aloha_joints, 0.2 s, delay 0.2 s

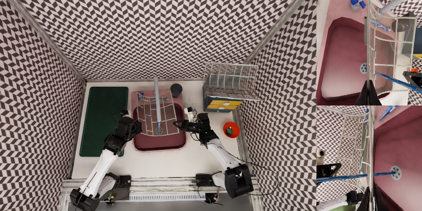R joints 16 85 46 6 -49 50, 329 -76 172, 31 87 -38, 9 -42 -90, 5. L joints -26 73 66 -40 6 -49, 317 134 222, 55 -39 -74, 19 -80 57, 1. Camera 89 27 1150, 35 0 -94, -1 -100 0
[-0.456, 1.280, 1.145, -0.691, 0.110, -0.863, 0.01, 0.287, 1.486, 0.801, 0.098, -0.847, 0.871, 0.05]

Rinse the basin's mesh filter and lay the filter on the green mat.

[-0.603, 1.082, 1.038, -0.731, 0.002, -0.954, 0.00, 0.322, 1.246, 0.632, 0.070, -0.821, 0.893, 0.00]
